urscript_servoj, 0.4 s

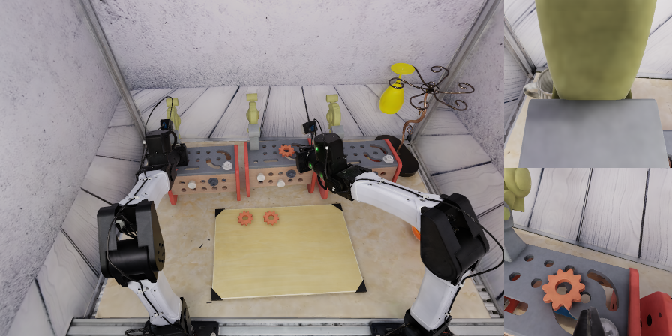R joints 32 107 78 4 10 4, 494 -46 210, 86 29 -41, 32 -95 1, 0. L joints 9 101 70 0 3 2, 518 374 190, 87 7 -49, 8 -100 0, 32. Camera -125 94 848, 65 2 -76, 1 -100 -2
servoj([0.5540, 1.8601, 1.3556, 0.0654, 0.1787, 0.0773]) # right
rq_move(255) # right
servoj([0.1561, 1.7638, 1.2241, 0.0067, 0.0464, 0.0278]) # left
rq_move(170) # left

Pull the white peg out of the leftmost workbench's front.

servoj([0.7496, 2.1142, 1.7136, -0.0170, 0.2191, 0.0999]) # right
servoj([0.1511, 1.7764, 1.1849, 0.0358, 0.0111, 0.0091]) # left
rq_move(217) # left
